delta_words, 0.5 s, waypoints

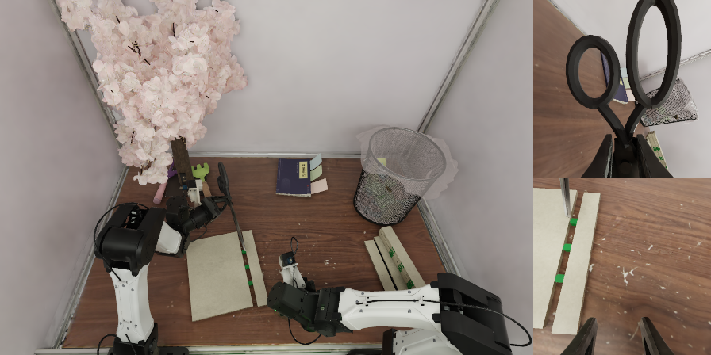R 75 819 327, -20 71 67, 95 -1 30, 39. L -113 791 597, 72 13 68, 38 -90 -23, 22. Camera 888, 2 75 66, 100 -2 0

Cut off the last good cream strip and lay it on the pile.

R left 52 up 4 near 8 tipaway 6 cw 4 tipleft 4 close 1 L right 0 close 22
